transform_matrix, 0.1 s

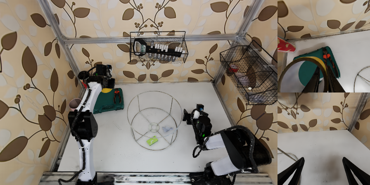R 359 -314 116, 96 -13 -23, -14 -99 -4, 93. L 591 203 202, 65 -14 -75, -25 -97 -3, 16. Camera -107 42 879, 66 -3 -75, -9 -100 -4
right matrix: 0.226 -0.141 0.964 0.359 -0.067 -0.989 -0.129 -0.314 0.972 -0.036 -0.233 0.116; gripper: 0.093
left matrix: 0.720 -0.254 0.646 0.591 -0.211 -0.967 -0.144 0.203 0.661 -0.033 -0.750 0.202; gripper: 0.016

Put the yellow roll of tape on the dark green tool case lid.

left matrix: 0.750 -0.198 0.631 0.614 -0.159 -0.980 -0.119 0.224 0.642 -0.011 -0.766 0.157; gripper: 0.001
